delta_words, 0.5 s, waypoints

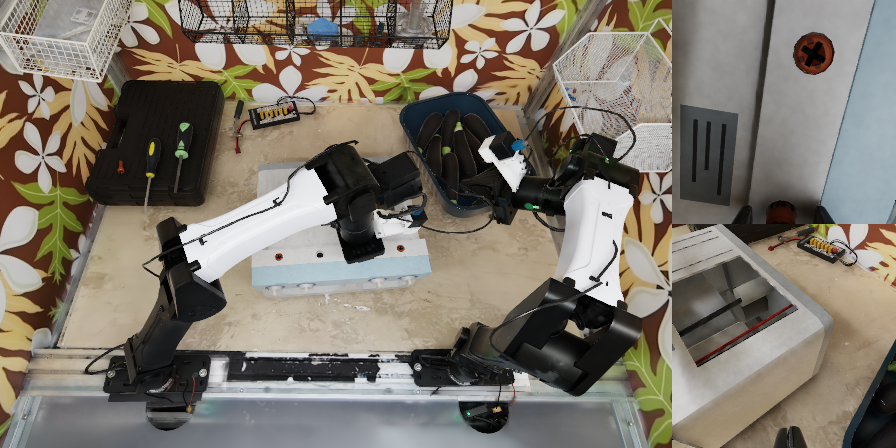R 250 585 399, -72 50 47, 55 1 83, 0. L 53 644 298, 13 99 5, 25 1 -97, 30. Camera 834, 1 88 48, 100 -1 0

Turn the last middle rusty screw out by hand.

R right 0 tipaway 0 L left 1 up 4 away 2 tipaway 11 cw 70 tipleft 4 open 1
